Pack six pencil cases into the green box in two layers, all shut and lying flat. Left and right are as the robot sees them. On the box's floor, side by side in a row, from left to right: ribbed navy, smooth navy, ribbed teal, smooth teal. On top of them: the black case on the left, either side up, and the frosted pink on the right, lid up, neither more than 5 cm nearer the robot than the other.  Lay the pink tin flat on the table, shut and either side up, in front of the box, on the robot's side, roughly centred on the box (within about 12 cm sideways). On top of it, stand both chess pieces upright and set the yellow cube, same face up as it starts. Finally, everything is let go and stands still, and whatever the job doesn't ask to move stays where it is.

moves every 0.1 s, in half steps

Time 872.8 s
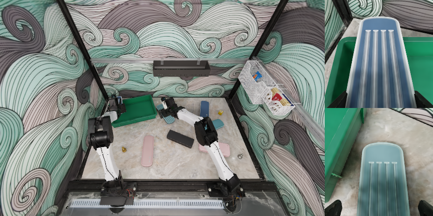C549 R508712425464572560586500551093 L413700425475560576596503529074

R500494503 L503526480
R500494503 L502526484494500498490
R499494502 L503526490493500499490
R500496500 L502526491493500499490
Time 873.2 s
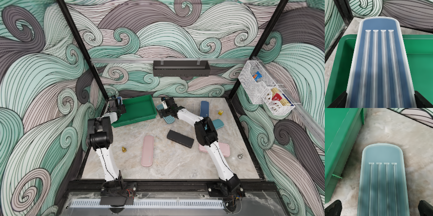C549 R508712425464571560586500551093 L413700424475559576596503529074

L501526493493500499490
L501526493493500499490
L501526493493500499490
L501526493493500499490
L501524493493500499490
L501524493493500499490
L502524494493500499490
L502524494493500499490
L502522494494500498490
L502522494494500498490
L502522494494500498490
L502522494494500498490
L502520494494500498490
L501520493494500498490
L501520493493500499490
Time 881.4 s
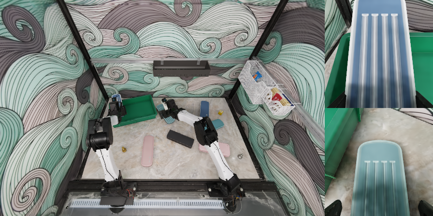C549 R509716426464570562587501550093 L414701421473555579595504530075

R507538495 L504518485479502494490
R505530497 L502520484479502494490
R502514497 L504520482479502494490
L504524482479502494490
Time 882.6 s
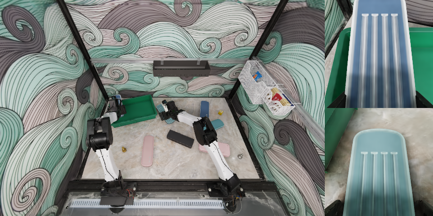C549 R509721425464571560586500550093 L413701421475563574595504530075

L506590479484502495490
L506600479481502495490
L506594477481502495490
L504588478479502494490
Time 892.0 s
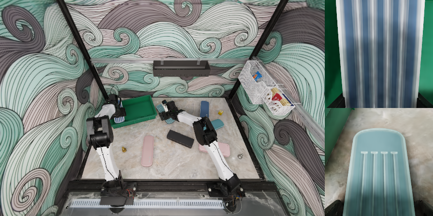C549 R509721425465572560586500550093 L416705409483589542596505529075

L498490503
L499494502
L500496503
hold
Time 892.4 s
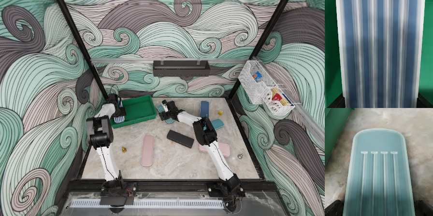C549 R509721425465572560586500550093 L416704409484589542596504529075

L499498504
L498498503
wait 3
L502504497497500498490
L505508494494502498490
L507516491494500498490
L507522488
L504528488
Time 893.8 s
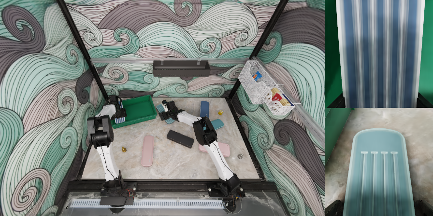C549 R509721425465572560586500550093 L417708409484590541596504529075

L500554487491500498490
L499546489490500497490
L497540490488500496490
L499530492490500497490
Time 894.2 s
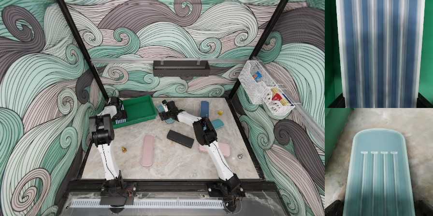C549 R509721425465572560586500550093 L417715409486592537596504529075

L497520498491500498490
L495508503491500498490
L494506508491500498490
L491508511493500499490
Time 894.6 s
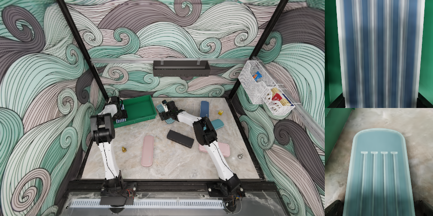C549 R509721425465572560586500550093 L417716411487593534596503528075

L491510505493500499490
L491508498493500499490
L492506497
L492504494
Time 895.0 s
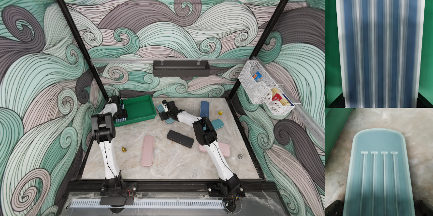C549 R509721425465572560586500550093 L417717412487594532596504528075

L492504494
L492504494
L492504494
L494504495
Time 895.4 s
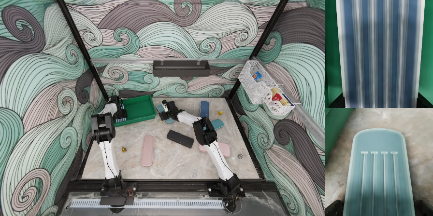C549 R509721425465572560586500550093 L416717412487594532596504529075

L497504495
L501502496
hold
hold
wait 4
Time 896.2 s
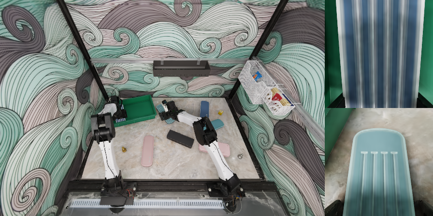C549 R509721425465572560586500550093 L416718412487594531596504529075

R500500500500500500460 L501500498500500500514
R500500500499500502460 L501502498500500500508
R500500500500500500460 L500502497500500500507
R500500500500500500460 L500502497
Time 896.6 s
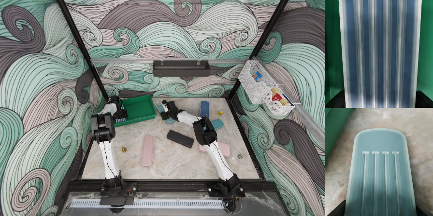C549 R509721425464572560586501551074 L416718412487594531596504529083

R500500500500500500460 L501500498
R500500500500500500460
hold
R500468500 L500468500
R501438498 L499436502
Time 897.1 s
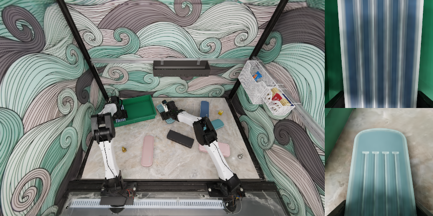C549 R510720424465572559586501551074 L416718411487595530596504528082

R505410494500512500490 L501392493
R507386495503526502490 L501352488
R510404500505534504490 L505348468507500501500
R511438499505540504490 L510358452507500501500
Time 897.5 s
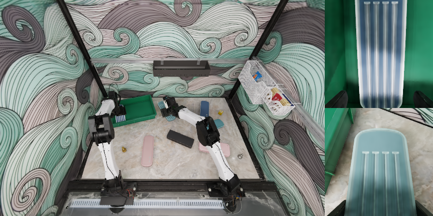C549 R511709423469573561590501544074 L416706409487595529596504528082

R514478495502540504490 L512382439
R514502495499532502490 L511428450
R520512498500534500490 L513446444
R522516497500538500490 L514450440
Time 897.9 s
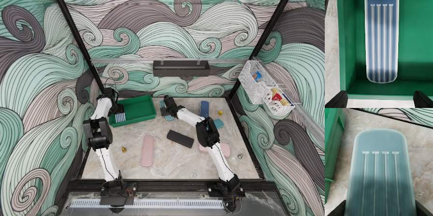C549 R513707422479572566596501529074 L417691401487594531596504528082

R522520494500538500490 L513444434
R522532492500542500490 L509444456
R526544490500546500490 L506456479
R523556493500538500490 L505476491
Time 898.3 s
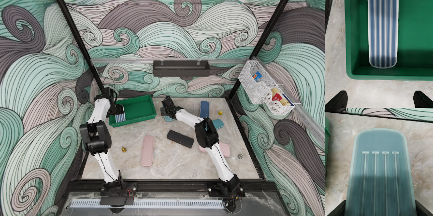C549 R515707421490571570599503512074 L418685395487594531596504528082

R519564495500528497490 L503488492
R515570497498518496490 L502488494
R510568503498514496490 L504488495
R505568504500510497490 L502488497
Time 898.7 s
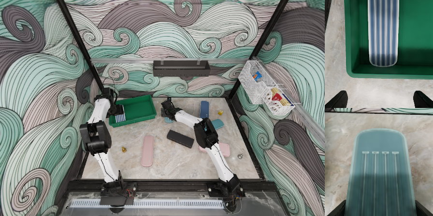C549 R516710420495571570600503504074 L418685395487594530596504528082

R503570502498508496490 L501488498
R503568502498506496490 L501488498
R502566501499506494490 L502490501
R502564501499506494490 L502494501
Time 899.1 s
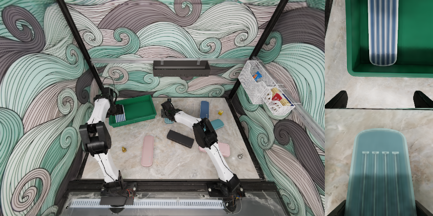C549 R516713420496571570600503503074 L418684394487594531596504528082

R503560500499506494490
R503556500498506496490
R503552500498504496490
R503550500498504496490
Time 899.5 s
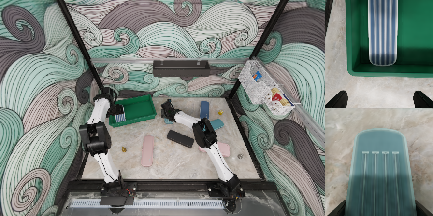C549 R516714420496571570600503503074 L418684394487594531596504528082

R501550498498504496490
R501552498498504496490
R502546497498504496490
R502532497
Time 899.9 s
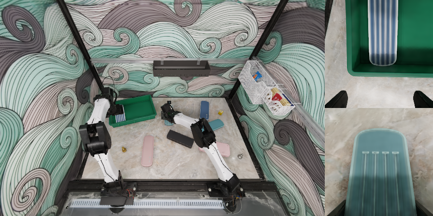C549 R517720420498572569600501502074 L418684394487594531596504528082

R500508500
R500496500
R502496501
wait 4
R500496500
hold
hold
hold
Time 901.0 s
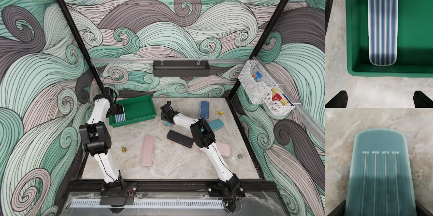C549 R517721420498572570600501501074 L418684394487594531596504529082

R502496501500500500521
R500496500500500500521
R502496501500500500519
R500498500
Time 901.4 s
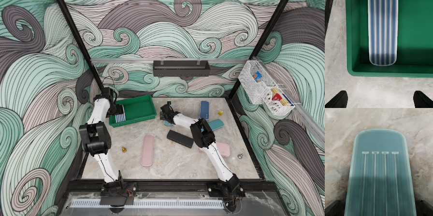C549 R517721420499572570600501501093 L418684394487594531596504529082

hold
hold
R500470500 L528502509503502500511
R500444497 L558504517506506502511
R500444497 L555504515506506502507
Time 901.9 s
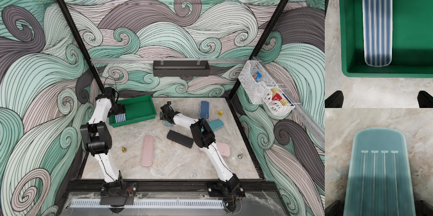C549 R517721420499573569600500501093 L423684396488594533596503527093

R511424496500504503500 L563508516506506502500
R522404494502510504500 L562510515508502503500
R533386493502514504500 L569508519509502505500
R526400495505512504500 L550508514506500505500
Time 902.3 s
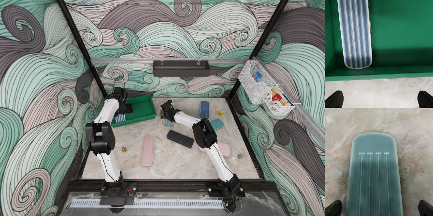C549 R519715418501574568600500499093 L433685398490593536597502523093

R541422489503518502500 L553504516508502506500
R560446481500526503500 L555508517508500506500
R579464470497532500500 L564512522509500507500
R567474476497526500500 L550514517506500505500
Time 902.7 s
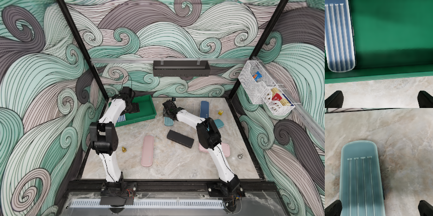C549 R524708416507573568599501489093 L444684401490591541598501520093

R566474478497528500500 L554518519505502507500
R567474476499530502500 L554524522505500507500
R577476466499534502500 L565528528505502507500
R562474472499526502500 L552524525505502507500
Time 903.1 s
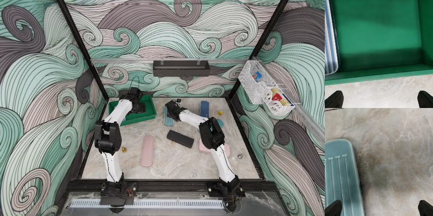C549 R534708411517575564597500474093 L457686403492589544599501516093

R565474475500528503500 L556518529508502506500
R568476475500530503500 L557510532511500506500
R580482466499534502500 L569510539511500506500
R564480474499526502500 L552512531508500506500
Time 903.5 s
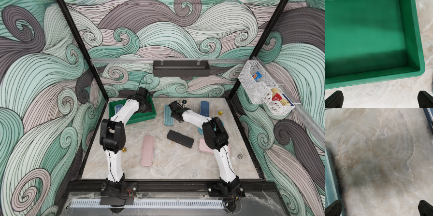C549 R543708408525575561592501462093 L468686406493588548599501512093

R565480472500528500500 L556516529508500506500
R566480470499530502500 L555518527508500506500
R578484462497534500500 L566516536511500506500
R563482471498526499500 L551516529508500506500
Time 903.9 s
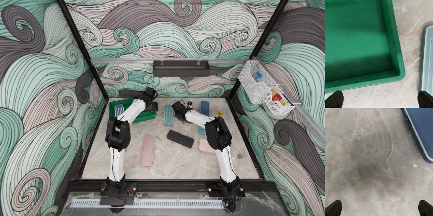C549 R551708404532576556586501449093 L479687409494586551600501510093

R567482469498528499500 L557518527508502506500
R570482466497530500500 L559518528509500507500
R579484460497534500500 L570518534511502506500
R589484458497536500500 L577524535511502506500
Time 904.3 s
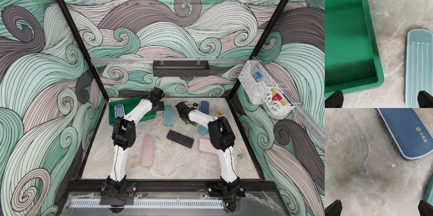C549 R559708401537577551580502440093 L488687412495584554600501507093

R591486455497538500500 L582528531511504506500
R586486455496536499500 L572530531509502507500
R584488454496536499500 L569534531509502507500
R584488454496538499500 L568540530509502507500
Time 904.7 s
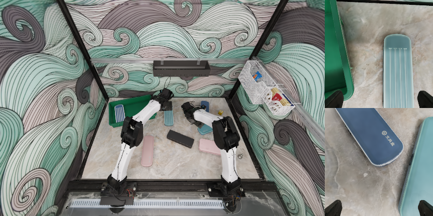C549 R572709396546578542566502425093 L504690417499580559600500502093

R578490455496534499500 L559542526508500509500
R577490456496532499500 L550556521507500508500
R570490456496530499500 L539560518507498508500
R563490458496528499500 L528562517505498507500
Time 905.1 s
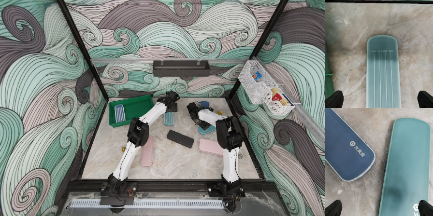C549 R582710391551580533553502415093 L513696419500579561600501499093

R551488464497522498500 L522550520505498507500
R541492466497518498500 L514542518506498505500
R533492470497514498500 L506538515506496505500
R531494473497512498500 L500538510505496504500
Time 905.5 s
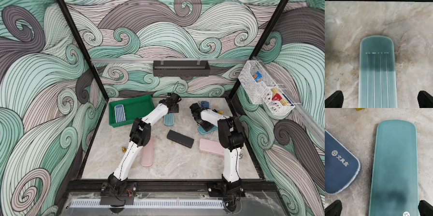C549 R587712389553580529545502411093 L516699420500578563600501499093

R528492477497510498500 L498546506502496507500
R527492478497508498500 L496552502499498507500
R523490480497508498500 L496550505502498507500
R523492480497508498500 L496554502499498507500
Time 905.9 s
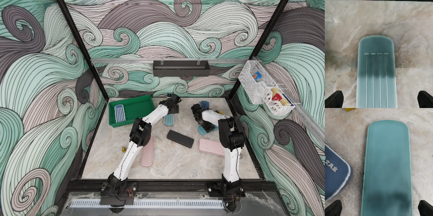C549 R589713387554580526542501409093 L516702421500577563600500499093

R521490483497508498500 L496550502499498507500
R516490482497506498500 L498538503502498507500
R515488484 L496538502501498508500
R512488484 L493540499498498509500
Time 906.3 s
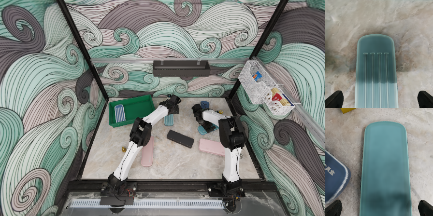C549 R590713387554580526540502409093 L516704421501577564600500499093

R512488484 L494534501498498509500
R511488486 L494534501498498509500
R510488487 L494534501498498509500
R507488491 L496530499499498507500
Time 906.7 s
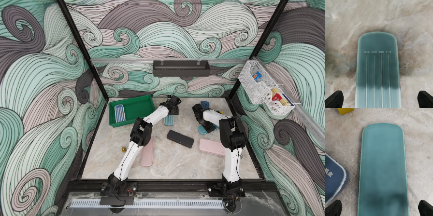C549 R591712386554580525540502408093 L516707421498578563600502500093

R505492491 L497518500
R502498494
hold
hold
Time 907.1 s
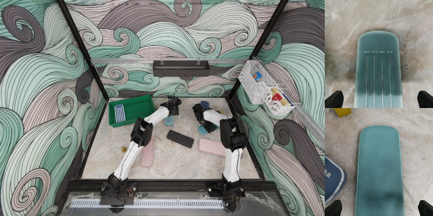C549 R592711386555580524539501408093 L516708421497577564600503500093

L498502499
L500502497
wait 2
R496512505 L499512502
R494522508 L496522505
R494532508 L496532505
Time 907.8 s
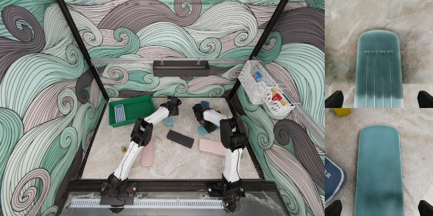C549 R592711386555580524539501408093 L516709421497577564600503500093

R495540506 L498538503
R498548506 L500538503
R498548503 L501526506
R496546502 L499518504
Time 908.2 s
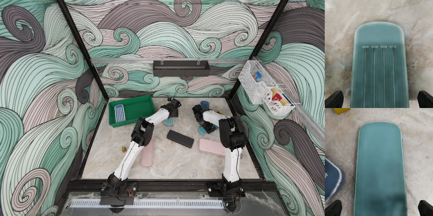C549 R592714386555580524539501408093 L516714421497578563600504500093

R497542500 L499516502
R496542499 L498516499
R497544498 L499512502
R496542499 L499504504
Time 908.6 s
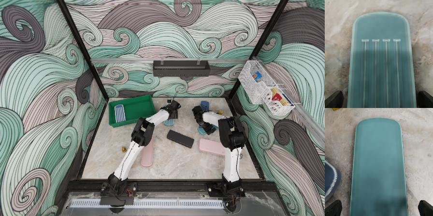C549 R592717385555580524539501408093 L515718420496578562600505500093

R494536501 L501498506
R495530503 L501494506
R496528502 L502488507
R494526501 L499488507
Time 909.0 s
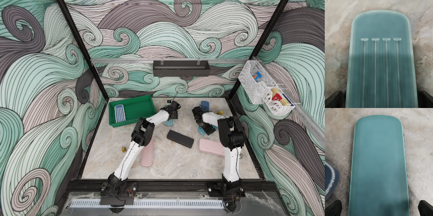C549 R592718385555580525538502408093 L515719420496578563600504500093

R496524499 L501490506
R496514499 L501490506
R497504500 L502490504
L500492503
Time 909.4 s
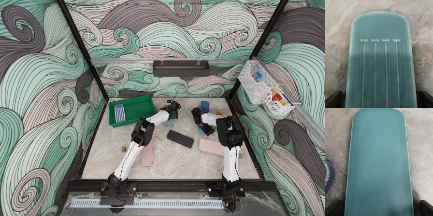C549 R591721385555580524539500408093 L515719420497578563600504500093

L502492501
L502492501
L503492500
L502492501
L502494501
L502494501
L503494500
L502494501
L502494501
L500494500
L503494500
L502494501
R500500500500500500460 L500494500501500498460
R499500502500498500460 L500494500501500498460
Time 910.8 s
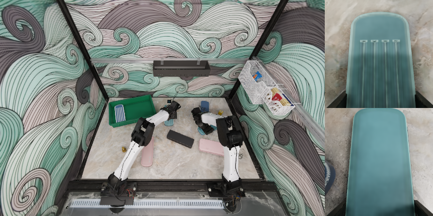C549 R591721385555580524539500408075 L515718420497578563600504500075

R500500500500500500460 L502494501500500497460
R500500500500498500460 L500494500498500499460
R500500500500498500460 L500494500500498500460
R500500500500500500460 L500494500500498500460
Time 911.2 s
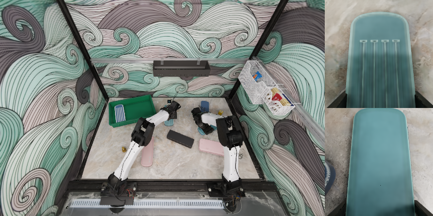C549 R591721385555580524539501408074 L515718420497578563600504500074

R498470499 L500468500
R500442497 L498440499
R473410509500488500490 L482402504
R446378524502478501490 L468370508
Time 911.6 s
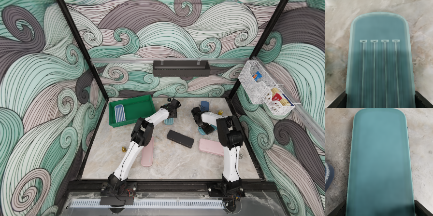C549 R590717385556580522540497409074 L515712420497578562600505500074

R423382537506470502490 L447376512504494498490
R415404535506466502490 L428396517506492499490
R422434525502466501490 L416430516502492504490
R427454522497466500490 L411466514499492504490
